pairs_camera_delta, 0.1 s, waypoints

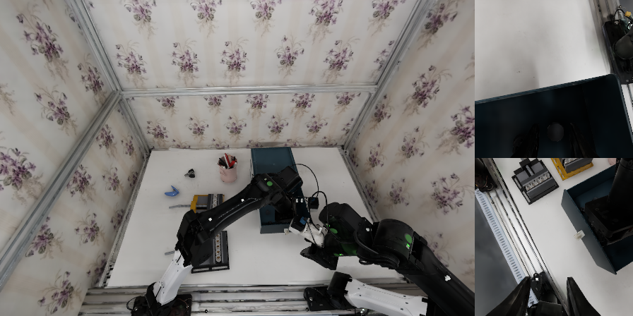R 199 256 613, -43 40 81, 46 -67 58, 39. L 206 216 781, 55 60 58, -13 75 -65, 29. Camera 904, -2 -66 -75

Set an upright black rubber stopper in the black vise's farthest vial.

R: position x=+0 y=+0 z=+0 rotation rx=-0.1 ry=+0.2 rz=+0.0 grip=+1 | L: position x=-3 y=+3 z=+1 rotation rx=-0.1 ry=-0.7 rz=+0.3 grip=-1
